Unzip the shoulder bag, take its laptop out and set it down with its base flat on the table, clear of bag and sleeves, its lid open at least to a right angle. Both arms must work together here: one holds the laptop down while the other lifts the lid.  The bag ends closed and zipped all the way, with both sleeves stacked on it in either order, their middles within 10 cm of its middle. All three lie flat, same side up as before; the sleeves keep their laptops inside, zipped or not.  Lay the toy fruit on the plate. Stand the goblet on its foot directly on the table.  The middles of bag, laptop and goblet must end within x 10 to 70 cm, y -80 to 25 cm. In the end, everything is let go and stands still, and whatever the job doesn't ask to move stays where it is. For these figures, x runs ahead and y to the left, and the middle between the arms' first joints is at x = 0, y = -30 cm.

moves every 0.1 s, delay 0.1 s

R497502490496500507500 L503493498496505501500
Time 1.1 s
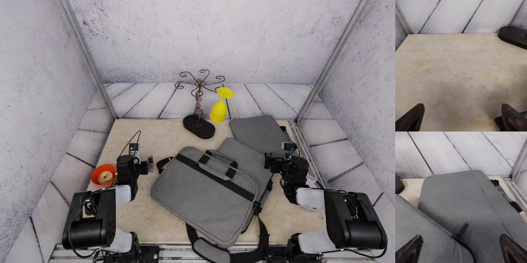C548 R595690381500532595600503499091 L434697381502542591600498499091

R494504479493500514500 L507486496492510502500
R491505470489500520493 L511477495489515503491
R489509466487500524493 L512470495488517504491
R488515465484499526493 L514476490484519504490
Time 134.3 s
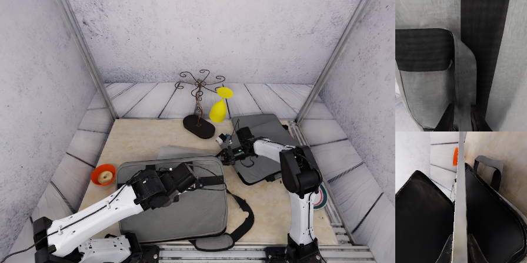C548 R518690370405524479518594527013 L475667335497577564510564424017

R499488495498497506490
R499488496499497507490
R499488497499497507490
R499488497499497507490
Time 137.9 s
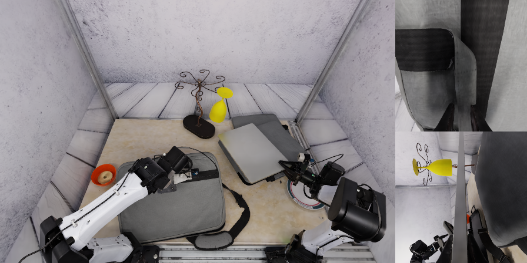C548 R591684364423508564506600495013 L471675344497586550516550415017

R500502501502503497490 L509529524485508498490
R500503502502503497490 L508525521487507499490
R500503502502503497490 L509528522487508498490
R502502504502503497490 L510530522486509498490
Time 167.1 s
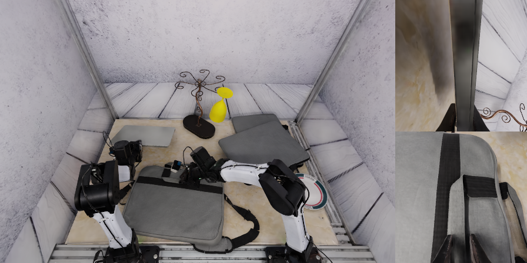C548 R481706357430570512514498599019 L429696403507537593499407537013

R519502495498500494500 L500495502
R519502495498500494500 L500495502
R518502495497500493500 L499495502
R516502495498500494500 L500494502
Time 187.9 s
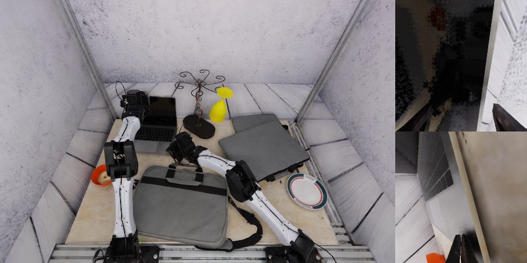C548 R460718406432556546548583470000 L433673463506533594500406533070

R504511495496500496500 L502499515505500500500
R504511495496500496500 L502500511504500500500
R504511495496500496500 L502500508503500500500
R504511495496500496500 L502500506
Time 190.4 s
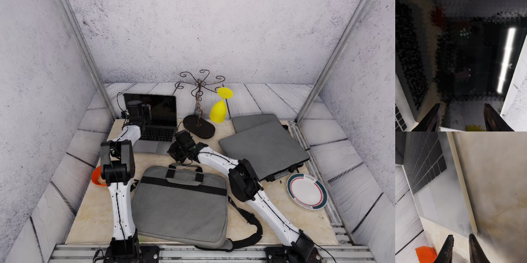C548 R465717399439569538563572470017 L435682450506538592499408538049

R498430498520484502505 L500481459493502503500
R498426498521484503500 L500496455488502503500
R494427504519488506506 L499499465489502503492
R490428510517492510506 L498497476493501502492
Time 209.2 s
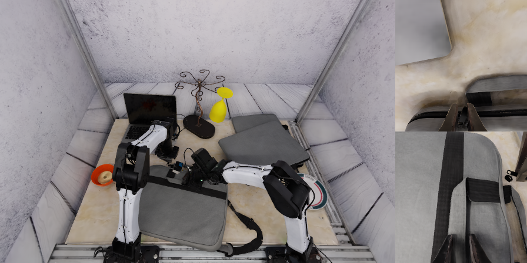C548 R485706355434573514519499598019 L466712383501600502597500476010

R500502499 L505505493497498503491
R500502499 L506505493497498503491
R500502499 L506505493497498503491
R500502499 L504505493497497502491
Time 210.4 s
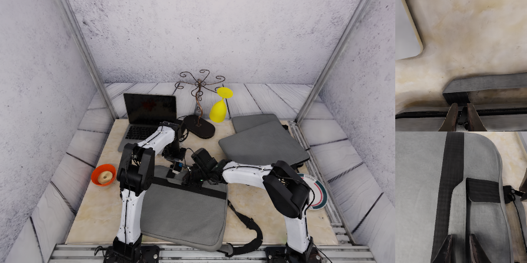C548 R484706354433573513518499598019 L474712381501600502597500476010

R500502500 L494507497497498502491
R500502500 L495506497498499502491
L495504497
R500502500 L495502497
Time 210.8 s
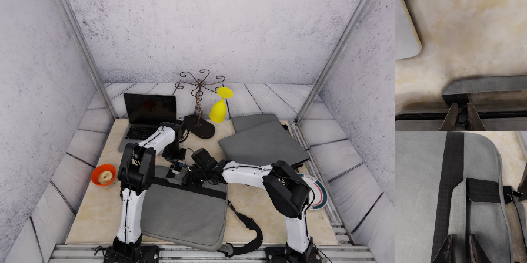C548 R484706354433573513518499598019 L474713381500600501597500477010

R500502500 L495502497
R500502500 L495502497
R500502500 L496502497
R500502500 L496502497
R500502500 L497502497
R501502501 L497502497
R501502501 L498501497
R501502501 L499501498
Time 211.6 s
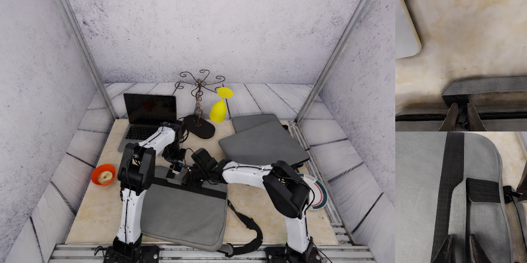C548 R484706354433573513517499598019 L473714380500600500597500477010

R501502501 L499500498
R501502501 L499499498
R501502501
R501502501
R501502501
R501502501
R501502501
R501502501
R501502501
R501502501
R501502502
R501502502
R501502502
R501502502
R501502501
R501502502
R501502502
R501502502
R501502502500503499500
R501502502500503499500
R501502502500503499500
R501502502500503499500
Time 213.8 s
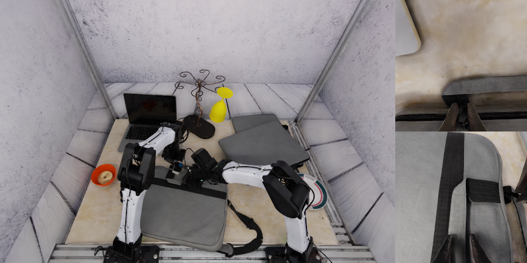C548 R484706354433573512516499599019 L473714379499600499597501477010

R501502502500503499500
R501502502500503499500
R501502502500503499500
R501502502500503499500
R501502502500503499500
R502502502500503499500
R498500504500499499500 L494499502500497500491
R494498506500495499500 L488498502500493500491
R491497507500492499500 L482497502500491500491
R489495508500489500500 L480497503501489500491
R490495508499489500500 L480495503501488500491
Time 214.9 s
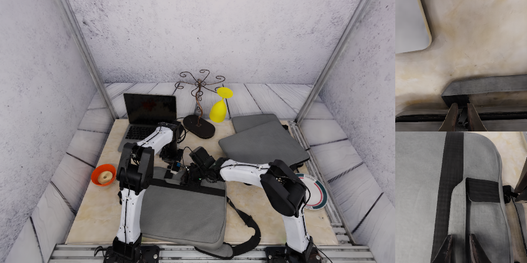C548 R482706355433574508511499599019 L469714380498600498598501481010

R490495508499489500500 L481494503502488499491
R491497507499490500500 L483494503502488499491
R492498505499491500500 L486495502502489499491
R494499505499493500500 L490495503503490499491
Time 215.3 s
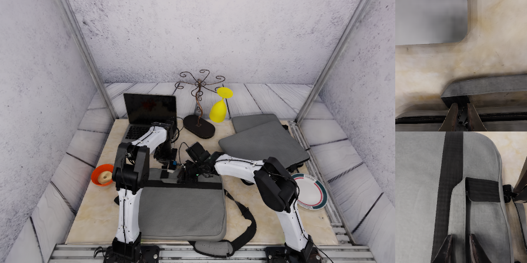C548 R478706357432574499497499600019 L462714380497600497600503493010

R497500504499496500500 L495495503503493498491
R498500504499497500500 L496495504503494498491
R498501504499497500500 L496495505503494498491
R497502505499497500500 L495496505503493498491
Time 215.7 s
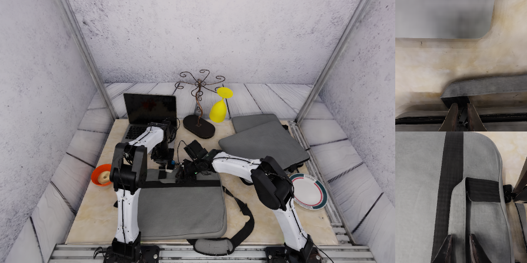C548 R476706357432573496493499600019 L459715379497600497600503497010

R496503505500496500500 L494496505503493498491
R497503505500497500500 L495496505503494498491
R498503504 L497495505503495498491
R499503504 L500495505504496498491
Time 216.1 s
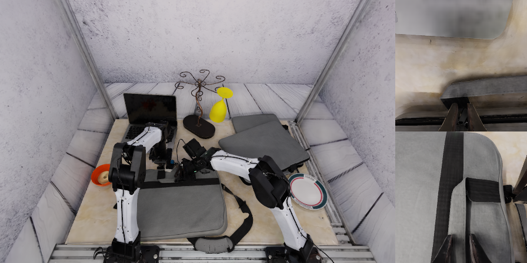C548 R475706358432573493489499599019 L457715379497600496600503501010

R500503503 L501495505504496498491
R500503503 L501495505503497498491
R500503504 L501494506503497498491
R500503504 L501494506503498498491
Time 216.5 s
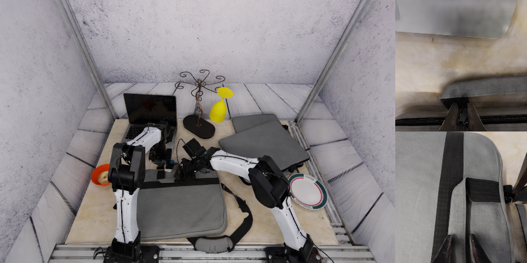C548 R475706358432573493488499599019 L457715379497600496600503503010

R501503504 L502495506503498498491
R501503503 L502495506503499498491
R501503503 L502497506503499499491
R501503503 L502498506
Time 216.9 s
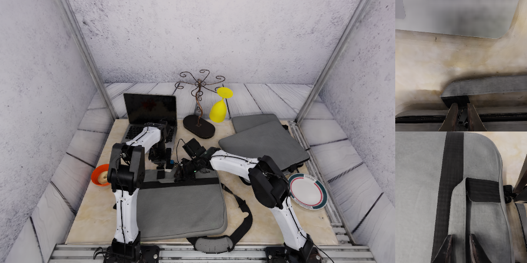C548 R475706358432573492488499599019 L457714379498600497600503504010

R501503504 L502498506
R501503503 L502498506
R501503504 L502499505
R501503504 L502499505
R501503503 L502499504
R501503503 L502499504
R501503503 L502499504
R501503504 L502499504
R501503503 L502499504
R501503503 L501499504
R501503503 L501499503
R501503503 L501499503
R501503503 L501499503
R501503503 L500499503
R501503503 L500499503
R501503503 L500500503
R501503503 L501499502
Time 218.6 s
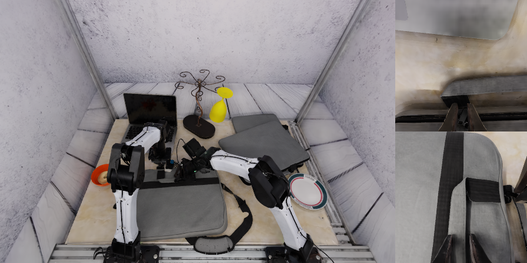C548 R475706358432573492488499599019 L457714379498600498600502505010

R501503503 L500499502
R500503503 L500499502
R500504503
R501503503
R500503503
R500503503
R500503503
R500503503
R500503503
R500503503
R500503503
R500503503
R500503503
R500503502
R500503502
R500503502
R500503502
R500501501499501499536
R499498499499501499536
R504481500499502499523
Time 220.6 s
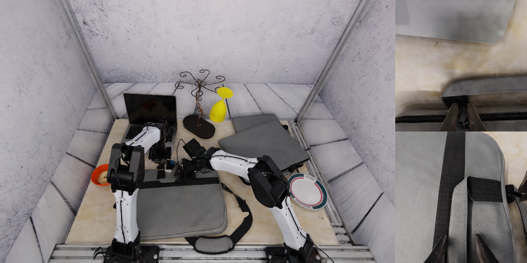C548 R475706358432573492486498599053 L457714380498600499600502505010

R510468500498503499500
R517460496498504498500 L500501498
R522451494499505499500 L500501498
R527452489502506501507 L499501498
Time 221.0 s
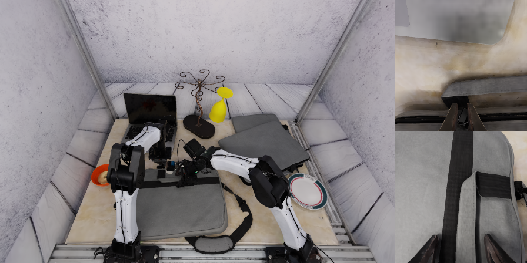C548 R479706355437577488484503599054 L457714381499600500600501505010

R528454483503508504507 L498501497
R525457481503508505500 L496501497
R522460478502508506506 L494501497
R519462477501508507506 L493501499
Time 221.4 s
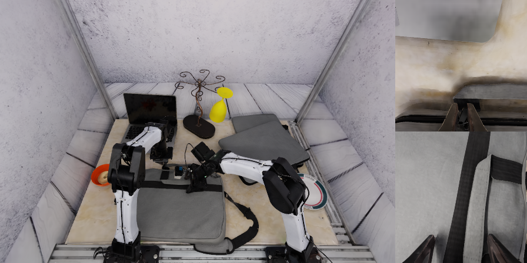C548 R489704349440580491487501599062 L459713380500600499600500504010

R520464473501509507500 L493501499
R519467468500511506505 L494501499
R518469466500514505505 L495501500
R510470474499513505500 L497501500
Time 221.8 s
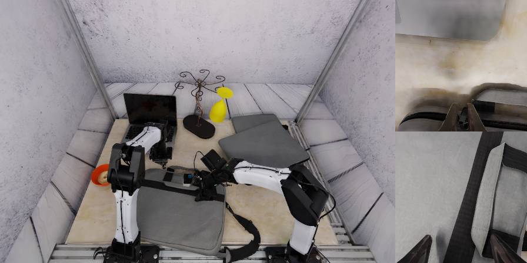C548 R501703337442581496492500600072 L458713380500600498600500505010

R505471481500520504505
R500471491502527505505 L501501499
R499468491504532506508 L502501497
R497465493505535507505 L502501497
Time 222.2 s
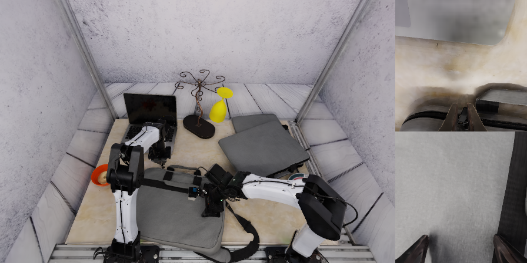C548 R507706324450587498504504600078 L457713381500600499600500506010

R496466496505537507507 L502501497
R495467497505539508505 L501501497
R496468496505540508508 L500501497
R498469494505540508505 L500501498
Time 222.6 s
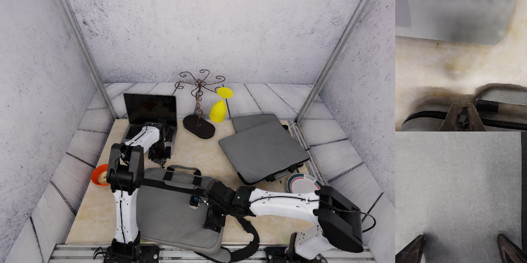C548 R510706316457590511524499597086 L457713380500600499600500506010

R496476502504533510500 L500501498
R494482510503525511500
R492488515502519512500
R491492515503515511500
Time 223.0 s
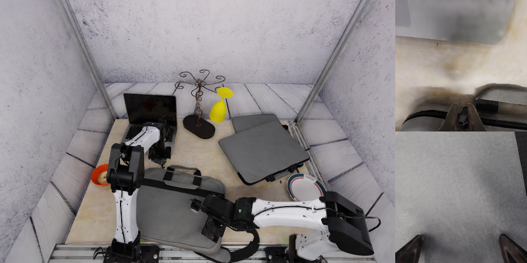C548 R511706312462590521544498590090 L457713380499600499600501505010

R492492515504512510500
R494496514504511508500
R497498513504510507500
R499500512503510505500
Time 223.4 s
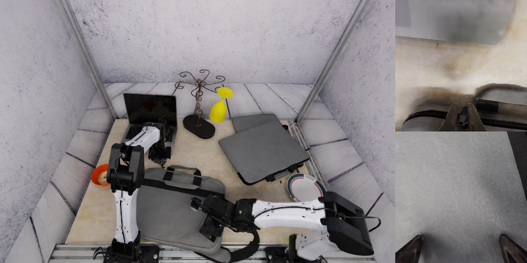C548 R509706312457587523546500589090 L457713380499600500600501505010

R501503511503510504500
R503505511502510503500
R505508511502510502500
R505508511502509501500
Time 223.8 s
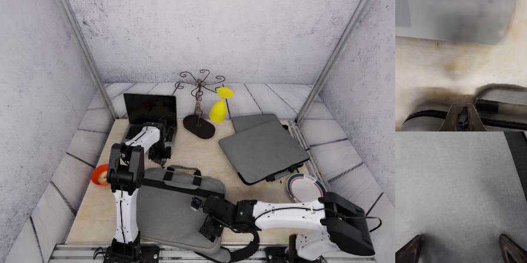C548 R509706313454586524546500589090 L457713380499600500600501505010

R504505511502509501500
R504505511502509500500
R505505510502509500500
R505505511502509500500
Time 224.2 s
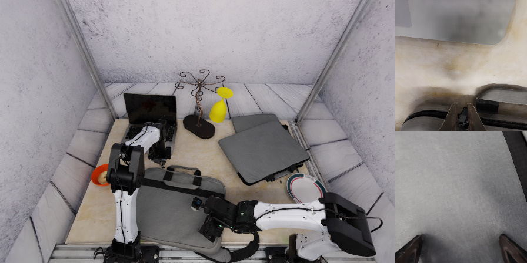C548 R509707313453585524546501589090 L457713380499600500600501505010

R505505511502509500500
R505505510502509500500
R505505510502509500500
R506505510502509500500
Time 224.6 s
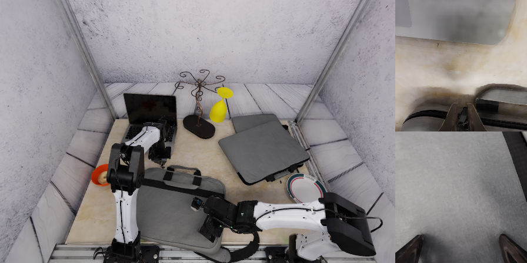C548 R509707313453585524546501589090 L457713380499600500600501505010

R506505510502509499500
R506505510501509499500
R506505510501509499500
R505504511502509499500
R505504511502509500500
R503485507502509500500
R501466503502509500500
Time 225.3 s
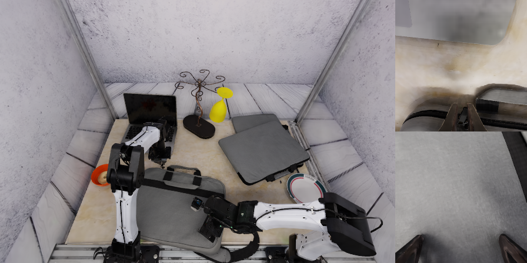C548 R508706313453585524546501589090 L457713380499600500600501505010

R493460513502507501495
R484457523502503504495
R476458528503503510500
R466457536504500515492
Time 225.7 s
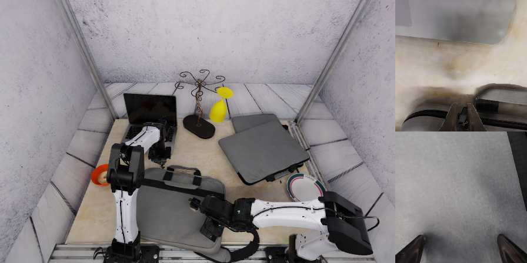C548 R510705313462590523545496589086 L457713380499600499600501505010

R460457539504498518492
R452456545504495521500
R456456538505497521500
R453454538506495523492
